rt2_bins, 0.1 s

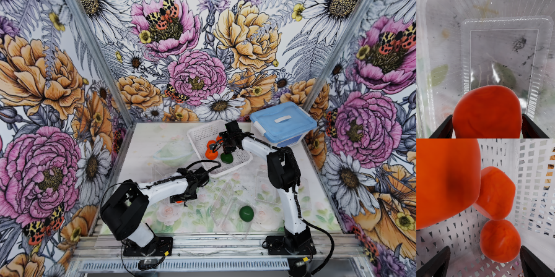R 520 -39 65, 53 32 -79, 74 27 61, 79. L 207 183 44, 20 28 -94, 25 -94 -23, 75. Camera -133 58 886, 64 -1 -77, -1 -100 1

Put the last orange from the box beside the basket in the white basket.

0 128 128 138 128 128 128 35 128 129 127 128 128 128 54
